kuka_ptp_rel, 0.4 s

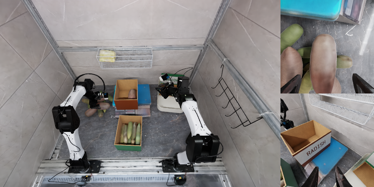R joints 0 85 77 -22 -42 -22, 420 -193 323, 65 67 -37, 72 -69 1, 30. L joints 1 120 108 -72 12 80, 431 272 129, 10 -22 -97, -98 -18 -6, 90. Camera -109 -72 913, 63 1 -78, -1 -100 -2

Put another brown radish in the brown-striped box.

R: GRIP(30.3)
L: PTP_REL {A1 -0.80, A2 1.80, A3 -7.48, A4 9.93, A5 -0.28, A6 -0.96}
L: GRIP(90.5)
